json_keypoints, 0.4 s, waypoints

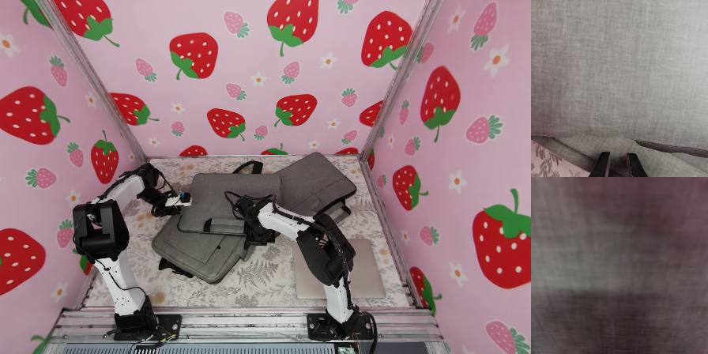R 267 -54 38, 2 3 -100, -5 -100 -3, 0. L 390 286 59, 1 -40 -91, -100 -3 0, 12. Camera -92 -88 879, 63 1 -78, 0 -100 -2
{"right": {"points": [264.4, -58.2, 157.5, 267.3, -44.3, 37.9, 266.4, -64.3, 37.2]}, "left": {"points": [388.6, 334.3, 168.4, 374.3, 285.2, 58.6, 406.3, 286.2, 58.7]}}

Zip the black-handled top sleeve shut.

{"right": {"points": [321.5, -48.7, 184.5, 335.1, -27.1, 66.8, 339.0, -46.7, 65.4]}, "left": {"points": [355.4, 352.0, 171.5, 359.3, 303.3, 61.5, 378.6, 308.5, 61.7]}}
